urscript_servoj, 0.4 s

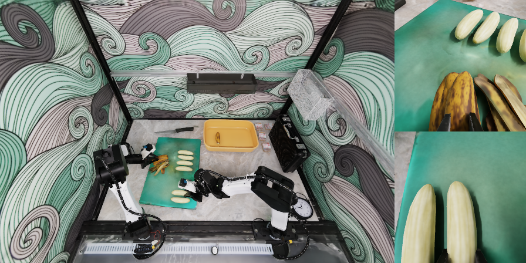R joints 61 110 51 13 -19 -13, 172 117 28, 5 74 -67, 99 -11 -5, 23. L joints 24 120 69 -41 59 91, 377 309 43, 33 -80 -50, -92 -39 2, 16. Camera -134 62 892, 65 0 -76, 0 -100 0
servoj([1.0666, 1.9195, 0.8924, 0.2324, -0.3255, -0.2324]) # right
rq_move(193) # right
servoj([0.4203, 2.0885, 1.2067, -0.7219, 1.0383, 1.5823]) # left
rq_move(212) # left

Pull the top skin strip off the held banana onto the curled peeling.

servoj([1.0719, 1.9197, 0.8961, 0.2443, -0.3227, -0.2304]) # right
rq_move(199) # right
servoj([0.4202, 2.0863, 1.2157, -0.7179, 1.0324, 1.5797]) # left
rq_move(218) # left
